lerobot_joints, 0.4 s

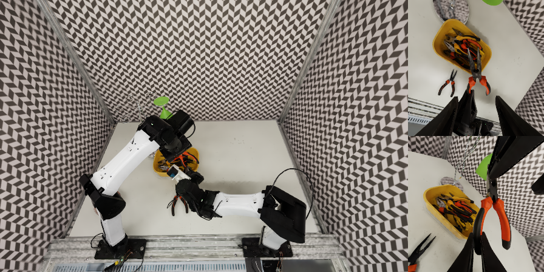R joints 67 92 48 19 48 -19, 280 30 169, 92 26 -29, 39 -70 60, 13. L joints -43 108 124 -88 -10 -77, 313 56 262, 35 -7 -94, 54 -80 26, 61. Camera -106 -51 869, 64 0 -77, -1 -100 -1
{"right_j1.pos": 67.0, "right_j2.pos": 92.1, "right_j3.pos": 48.3, "right_j4.pos": 18.9, "right_j5.pos": 48.1, "right_j6.pos": -19.4, "right_grip.pos": 14, "left_j1.pos": -43.2, "left_j2.pos": 108.1, "left_j3.pos": 124.3, "left_j4.pos": -87.8, "left_j5.pos": -10.3, "left_j6.pos": -77.0, "left_grip.pos": 64}

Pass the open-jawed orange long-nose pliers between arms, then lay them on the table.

{"right_j1.pos": 67.0, "right_j2.pos": 92.1, "right_j3.pos": 48.3, "right_j4.pos": 18.9, "right_j5.pos": 48.1, "right_j6.pos": -19.4, "right_grip.pos": 0, "left_j1.pos": -40.5, "left_j2.pos": 108.5, "left_j3.pos": 115.4, "left_j4.pos": -78.6, "left_j5.pos": -5.3, "left_j6.pos": -73.2, "left_grip.pos": 68}
